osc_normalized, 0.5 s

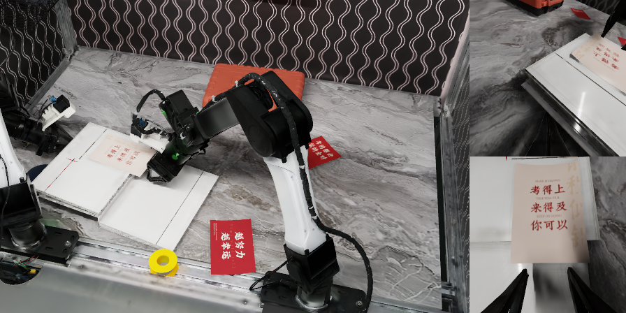R 243 101 45, 8 60 -79, 99 -16 -2, 57. L 293 344 24, 33 -76 -57, -84 -51 20, 0. Camera -569 -286 938, 70 17 -70, 23 -97 0

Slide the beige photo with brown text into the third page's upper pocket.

[0.014, 0.033, -0.008, 0.000, 0.000, 0.000, -0.21, 0.000, 0.000, 0.000, 0.000, 0.000, 0.000, 1.00]
